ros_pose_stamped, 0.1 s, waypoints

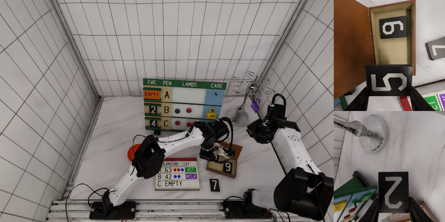R 316 -372 174, 49 0 -87, -76 -49 -43, 43. L 235 -163 95, 4 -30 -95, -92 36 -15, 59. Camera -142 57 885, 65 0 -76, 0 -100 -1
right_pose: {position: {x: 0.3156, y: -0.3715, z: 0.1739}, orientation: {x: -0.835, y: 0.488, z: -0.218, w: 0.128}}
right_gripper: {position: 0.0432}
left_pose: {position: {x: 0.2352, y: -0.1630, z: 0.0954}, orientation: {x: 0.549, y: -0.821, z: 0.138, w: 0.069}}
left_gripper: {position: 0.0589}

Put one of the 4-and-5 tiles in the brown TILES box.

right_pose: {position: {x: 0.3156, y: -0.3719, z: 0.1744}, orientation: {x: -0.836, y: 0.486, z: -0.218, w: 0.129}}
right_gripper: {position: 0.0327}
left_pose: {position: {x: 0.2251, y: -0.1789, z: 0.0534}, orientation: {x: 0.568, y: -0.812, z: 0.105, w: 0.077}}
left_gripper: {position: 0.0483}
